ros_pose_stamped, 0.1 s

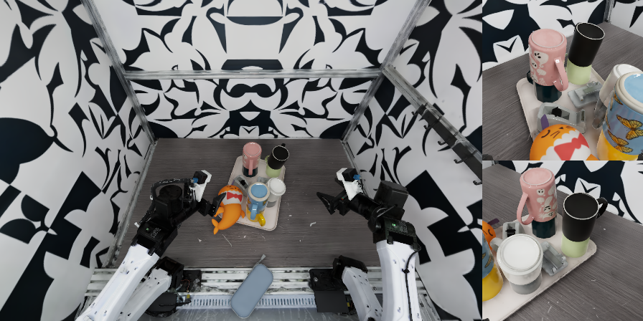R 238 -249 278, 76 52 -39, 59 -81 7, 93. L 245 154 267, 75 -59 -31, -63 -78 -1, 93. Camera -126 63 885, 63 -1 -78, -1 -100 1
right_pose: {position: {x: 0.2381, y: -0.2490, z: 0.2776}, orientation: {x: -0.786, y: -0.277, z: -0.533, w: 0.142}}
right_gripper: {position: 0.0929}
left_pose: {position: {x: 0.2455, y: 0.1537, z: 0.2668}, orientation: {x: 0.762, y: -0.272, z: 0.557, w: 0.189}}
left_gripper: {position: 0.0933}

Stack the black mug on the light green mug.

right_pose: {position: {x: 0.2315, y: -0.2417, z: 0.2637}, orientation: {x: -0.787, y: -0.290, z: -0.514, w: 0.178}}
right_gripper: {position: 0.0938}
left_pose: {position: {x: 0.2455, y: 0.1537, z: 0.2669}, orientation: {x: 0.761, y: -0.272, z: 0.558, w: 0.190}}
left_gripper: {position: 0.0938}
